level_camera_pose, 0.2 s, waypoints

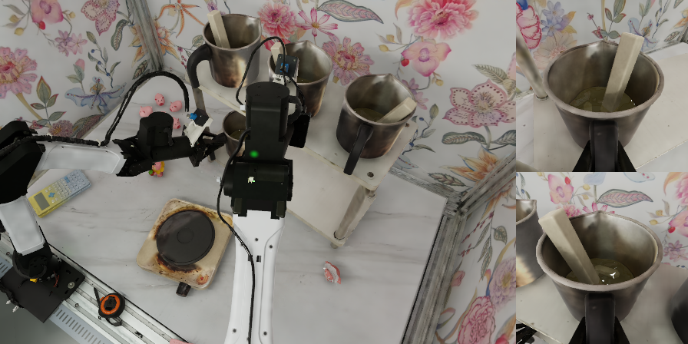R 57 450 445, 27 32 91, 96 0 -28, 18. L -110 729 577, 83 35 44, 47 -1 -88, 18. Camera 880, 0 84 55, 100 0 0
R514612361527532591596500472018 L472682394583535544547499412018

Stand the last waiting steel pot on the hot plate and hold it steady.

R514612361527533591596500472000 L472677393585531543546499411000
